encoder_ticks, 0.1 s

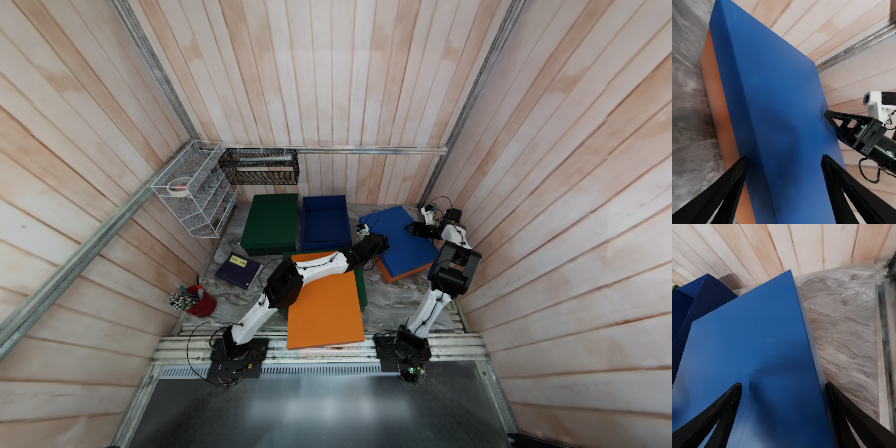R joints -28 116 90 -34 -43 -19, 476 -435 122, 65 42 -64, 18 -90 -41, 87. L joints -59 140 119 -9 -18 -68, 391 -251 130, 70 -54 -47, -3 -68 74, 74. Camera -118 -50 874, 64 -1 -77, -1 -100 0
1729,3370,3070,1659,1557,1829,87,1377,3646,3399,1951,1838,1278,74

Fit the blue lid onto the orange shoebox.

1723,3365,3072,1646,1559,1828,87,1379,3619,3340,2016,1827,1285,73
